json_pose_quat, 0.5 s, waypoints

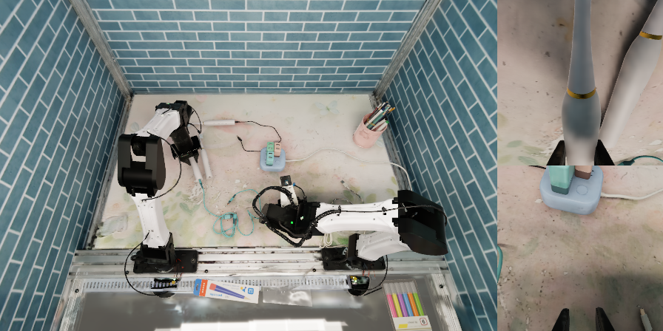R 182 -91 84, 72 0 -69, 12 -99 12, 21. L 351 241 61, -13 -14 -98, 36 -93 9, 23. Camera -157 50 930, 49 -2 -87, -2 -100 1
{"right": {"position": [0.182, -0.091, 0.084], "rotation": [0.034, 0.917, 0.078, 0.389], "gripper": 0.021}, "left": {"position": [0.351, 0.241, 0.061], "rotation": [0.060, 0.979, 0.177, -0.077], "gripper": 0.023}}

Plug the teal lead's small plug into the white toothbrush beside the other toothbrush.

{"right": {"position": [0.155, -0.167, 0.068], "rotation": [0.075, 0.909, 0.134, 0.389], "gripper": 0.022}, "left": {"position": [0.336, 0.275, 0.051], "rotation": [0.032, 0.964, 0.250, -0.081], "gripper": 0.000}}
